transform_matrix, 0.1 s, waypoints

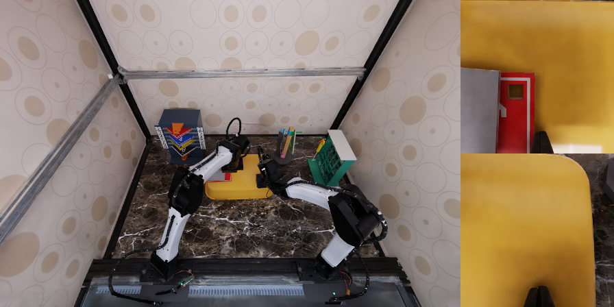R 384 -105 84, 67 9 -74, 12 -99 -2, 0. L 430 47 85, 30 1 -96, 6 -100 1, 0. Camera -123 54 879, 64 0 -77, -1 -100 -1
right matrix: 0.735 0.119 0.667 0.384 0.077 -0.993 0.092 -0.105 0.673 -0.016 -0.739 0.084; gripper: 0.000
left matrix: 0.954 0.058 0.296 0.430 0.057 -0.998 0.011 0.047 0.296 0.006 -0.955 0.085; gripper: 0.000

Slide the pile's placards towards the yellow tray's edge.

right matrix: 0.756 0.127 0.642 0.377 0.095 -0.992 0.085 -0.107 0.648 -0.003 -0.762 0.076
left matrix: 0.953 0.051 0.298 0.430 0.051 -0.999 0.010 0.043 0.298 0.006 -0.955 0.089
